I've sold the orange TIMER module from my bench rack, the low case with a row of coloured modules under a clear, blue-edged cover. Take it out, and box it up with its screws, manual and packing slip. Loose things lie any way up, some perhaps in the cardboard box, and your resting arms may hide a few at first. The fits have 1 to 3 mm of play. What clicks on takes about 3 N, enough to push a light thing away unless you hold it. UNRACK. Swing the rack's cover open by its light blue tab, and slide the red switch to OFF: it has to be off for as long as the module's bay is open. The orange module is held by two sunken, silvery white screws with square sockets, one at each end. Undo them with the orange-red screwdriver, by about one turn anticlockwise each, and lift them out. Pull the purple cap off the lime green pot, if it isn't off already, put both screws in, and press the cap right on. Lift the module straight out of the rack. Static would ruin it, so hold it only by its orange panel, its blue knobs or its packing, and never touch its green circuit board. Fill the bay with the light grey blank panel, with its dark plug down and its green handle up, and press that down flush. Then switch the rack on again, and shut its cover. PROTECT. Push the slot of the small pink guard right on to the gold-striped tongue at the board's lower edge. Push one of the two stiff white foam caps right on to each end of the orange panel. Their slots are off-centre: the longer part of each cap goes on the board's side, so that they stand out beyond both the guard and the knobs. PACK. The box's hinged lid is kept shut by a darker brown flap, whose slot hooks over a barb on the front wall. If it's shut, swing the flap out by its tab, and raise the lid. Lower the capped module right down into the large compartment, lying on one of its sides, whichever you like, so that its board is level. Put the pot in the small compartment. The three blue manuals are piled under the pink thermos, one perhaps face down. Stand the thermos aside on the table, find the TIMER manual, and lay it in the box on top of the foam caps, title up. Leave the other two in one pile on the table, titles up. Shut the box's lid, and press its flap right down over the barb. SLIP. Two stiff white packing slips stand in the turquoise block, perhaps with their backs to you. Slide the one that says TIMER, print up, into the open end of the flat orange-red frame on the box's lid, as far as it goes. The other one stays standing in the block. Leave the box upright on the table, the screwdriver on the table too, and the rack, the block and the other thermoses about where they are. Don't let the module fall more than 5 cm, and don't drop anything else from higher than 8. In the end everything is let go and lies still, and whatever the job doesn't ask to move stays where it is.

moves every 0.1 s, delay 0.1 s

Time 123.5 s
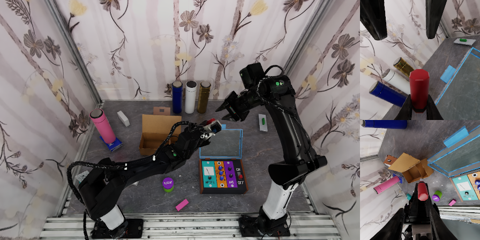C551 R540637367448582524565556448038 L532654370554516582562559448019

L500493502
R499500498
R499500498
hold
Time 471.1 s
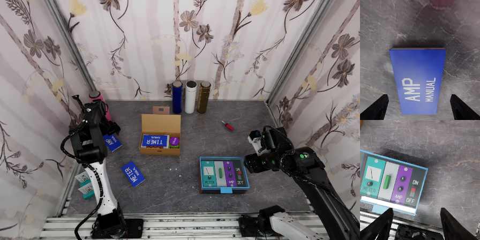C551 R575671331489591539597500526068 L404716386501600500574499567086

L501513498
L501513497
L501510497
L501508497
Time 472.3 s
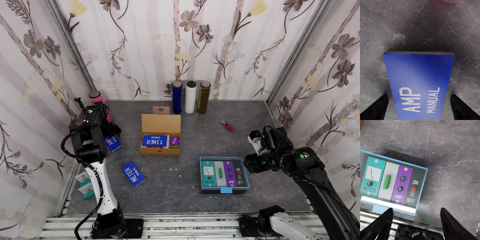C551 R575671331489591539597500526068 L404719386501600499573499569086

L500500499500500500471
L500500500500500500471
L500500500500500500485
L500499500500500501494
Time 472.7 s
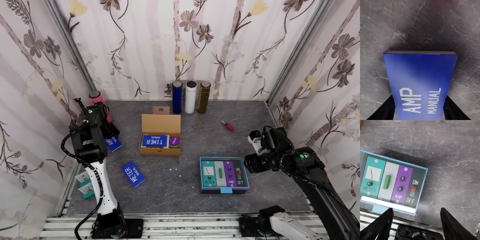C551 R575671331489591539597500526068 L404720385501600499573500569064

L500499501500500501494
L500499501500500500494
L501491499500501500504
L502483498
L514478483
L527473467
L539468451
L542465451503501501500
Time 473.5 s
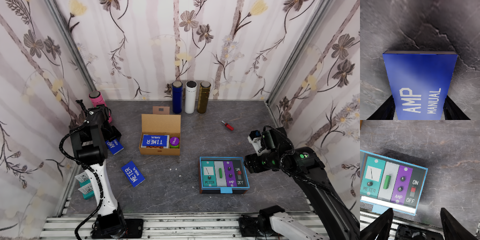C551 R575671331489591539597500526068 L412718374503600493574502567064

L540464457507501502500
L538468458508500502500
L538471456507499502500
L538473455506499502500
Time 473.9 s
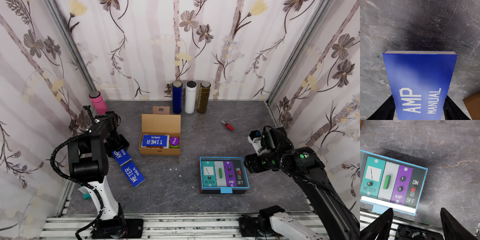C551 R575671331489591539597500526068 L425711359502600495576502565064

L538474454505498501500
L538475453504498501500
L528486462503497501500
L518498472502497501500
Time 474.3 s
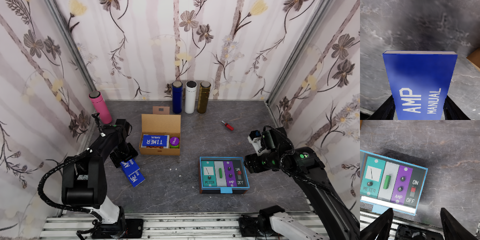C551 R575671331489591539597500526068 L439705344501600498578500563064

L506506485501496501500
L500508495502496500500
L498502503504497500500
L499498505504498500500
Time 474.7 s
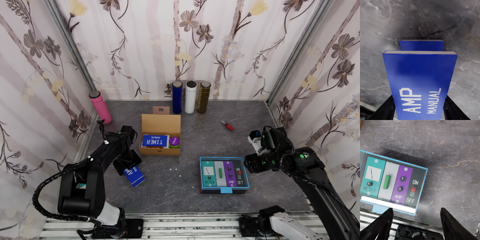C551 R575671331489591539597500526068 L443708337501600496576502565064

L499496504504499500500
L498496503503499500500
L498495502
L498495501
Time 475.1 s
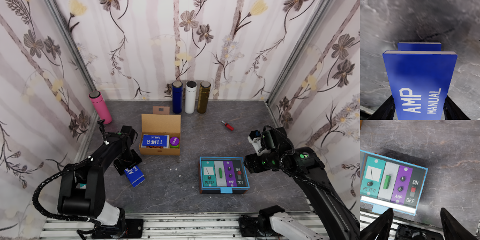C551 R575671331489591539597500526068 L443708338501600498576501565064

L499495501
L499496501
L499497500
hold
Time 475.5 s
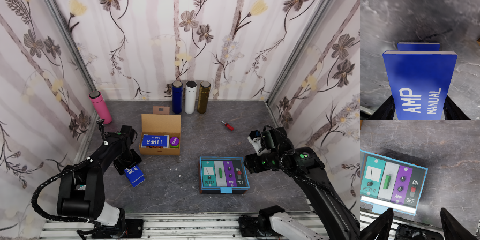C551 R575671331489591539597500526068 L443707339501600499576500565064

hold
hold
hold
L499506499
L499511500499500501500
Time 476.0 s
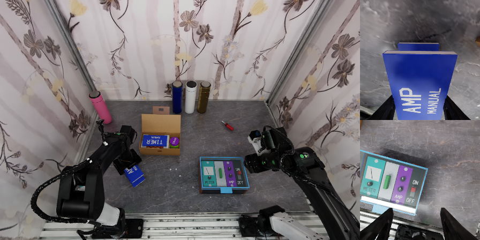C551 R575671331489591539597500526068 L443707338501600500576499565064

L499516501
L500517503499500500500
L500518503
L500517503498500500500
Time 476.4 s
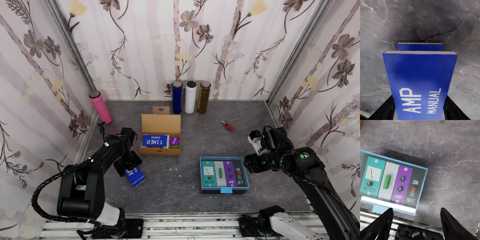C551 R575671331489591539597500526068 L443711338501600499576500565064

L499515503
L499514503
L499514502
L499514502
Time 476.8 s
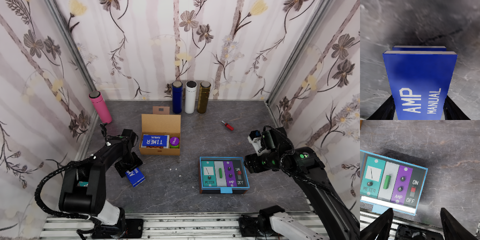C551 R575671331489591539597500526068 L443714338501600498576500565064

L499512502
L499509502
L499506502
L499506501
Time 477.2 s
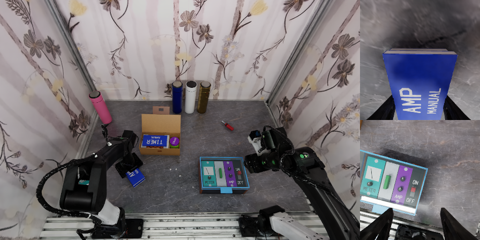C551 R575671331489591539597500526068 L443716338501600499576500565064

L499506500
L499504500
L499502500
hold
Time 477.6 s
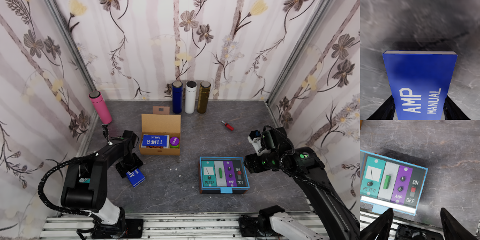C551 R575671331489591539597500526068 L442717339501600498576501565064

hold
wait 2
R487503514502497506464 L500500500500501501518
R475505528503494512464 L500500500500500501518
R459508546505490519481 L500492500500500501512
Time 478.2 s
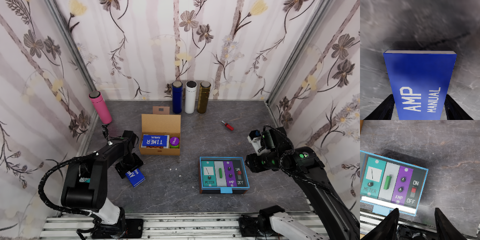C551 R574671332487591540596502527042 L442717338501600498576501565074

R448508557507488524500 L501484501
R441506565509486528500 L505470503504506502500
R438502567512486530500 L508458506510511503500
R437497569514486532500 L515451508518520505500
